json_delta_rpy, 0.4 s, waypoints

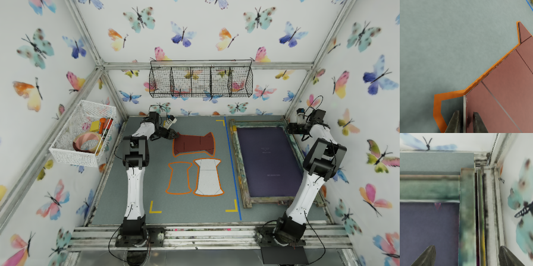R 560 -531 87, 67 1 -74, 1 -100 -1, 67. L 556 195 24, 26 -70 -66, -60 -65 46, 15. Camera -112 48 870, 63 0 -78, -1 -100 0

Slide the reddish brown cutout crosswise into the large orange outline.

{"right": {"position": {"x": 0.0, "y": 0.0, "z": 0.1}}, "left": {"position": {"x": -0.4, "y": 32.7, "z": 29.2}, "rotation": {"roll": 15.6, "pitch": -7.1, "yaw": -1.4}, "grip": 0.12}}
